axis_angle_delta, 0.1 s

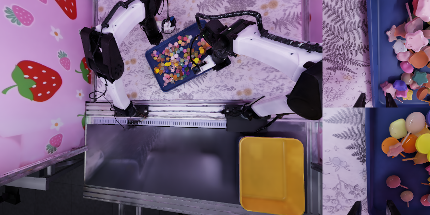R 232 -139 60, 1 0 -100, 88 47 1, 29. L 371 148 61, -1 0 -100, -90 -43 1, 24. Camera 5 6 701, 2 17 -98, 1 -98 -17

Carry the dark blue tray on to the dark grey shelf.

right position: -0.9 0.3 -2.4; rotation: -0.16 0.44 -0.88 2.5; gripper: 2.8
left position: 0.5 0.3 -2.4; rotation: 0.02 0.05 1.00 1.0; gripper: 2.4
